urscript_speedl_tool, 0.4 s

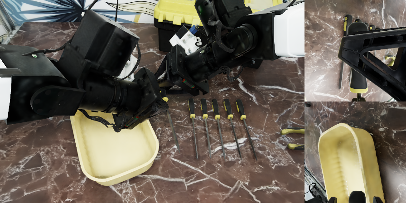R 12 351 325, -72 68 14, 69 71 10, 38. L 15 345 267, 64 68 35, 69 -71 12, 3. Camera 481, -1 78 63, 100 1 0

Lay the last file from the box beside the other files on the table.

speedl(in_tool([0.001, -0.001, -0.002, -0.01, 0.00, 0.00]), a=5) # right
rq_move(255) # right
speedl(in_tool([0.000, 0.000, 0.000, 0.00, 0.00, 0.00]), a=5) # left
rq_move(255) # left
